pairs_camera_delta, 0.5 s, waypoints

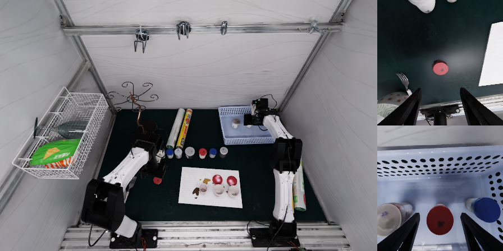R 395 -28 1100, 2 8 100, 100 2 -2, 74. L -165 240 855, 1 62 78, 96 20 -17, 72. Camera 905, -1 -62 -78

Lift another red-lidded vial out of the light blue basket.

R: position x=+0 y=+2 z=+1 rotation rx=-0.1 ry=+0.0 rz=+0.0 grip=-40 | L: position x=+1 y=+14 z=+23 rotation rx=+0.4 ry=-0.1 rz=+0.0 grip=-1
